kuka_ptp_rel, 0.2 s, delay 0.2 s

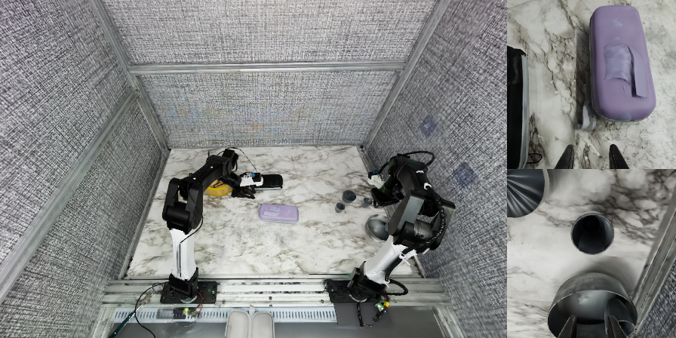R joints -26 103 83 -69 3 -34, 299 -456 103, 0 -5 -100, 14 -99 5, 23. L joints -17 119 92 -56 43 77, 363 70 98, -11 -68 -72, -99 13 3, 26. Camera -144 50 885, 64 2 -77, 0 -100 -2

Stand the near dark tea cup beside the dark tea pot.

R: PTP_REL {A1 -1.84, A2 -1.66, A3 -2.30, A4 1.25, A5 0.04, A6 -1.87}
R: GRIP(23.0)
L: GRIP(26.3)
